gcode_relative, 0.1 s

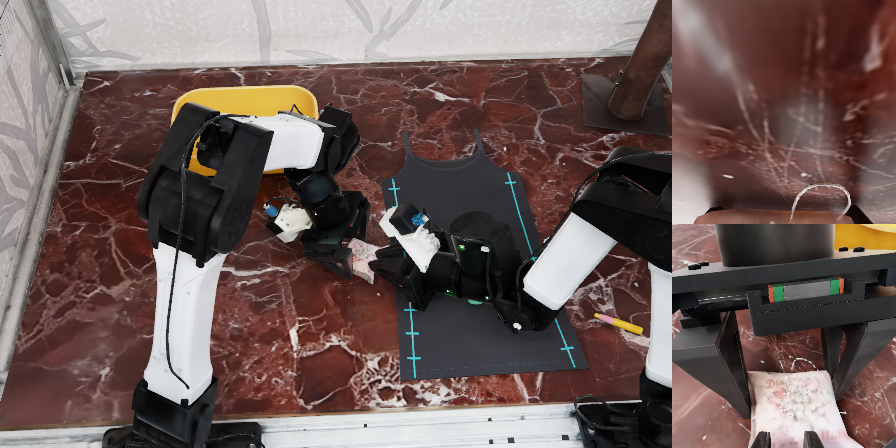R 260 31 38, 50 77 -40, 84 -55 0, 19. L 290 72 14, -15 -35 -92, 92 -40 0, 60. Camera -315 130 883, 61 -3 -79, -5 -100 0

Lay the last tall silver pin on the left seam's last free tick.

T1 G91 G1 X3.3 Y4.4 Z-0.2 A0.4 B-0.1 C0.0 S19.0
T2 G91 G1 X0.0 Y0.0 Z0.0 A0.0 B0.0 C0.0 S41.9
